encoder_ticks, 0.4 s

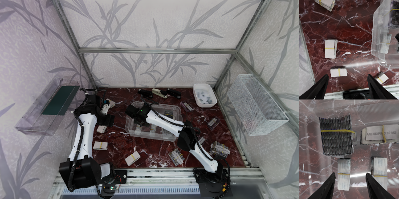R joints 58 141 136 -71 21 69, 328 115 92, 42 0 -91, -21 -97 -9, 58. L joints 10 74 72 -71 5 17, 267 334 188, 30 -4 -95, -14 -99 0, 79. Camera -120 76 883, 63 -1 -77, -1 -100 1
2706,3657,3591,1241,2290,2832,58,2166,2892,2866,1245,2105,2237,79

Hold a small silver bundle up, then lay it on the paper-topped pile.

2716,3725,3679,1234,2326,2869,57,2166,2892,2866,1245,2105,2237,80
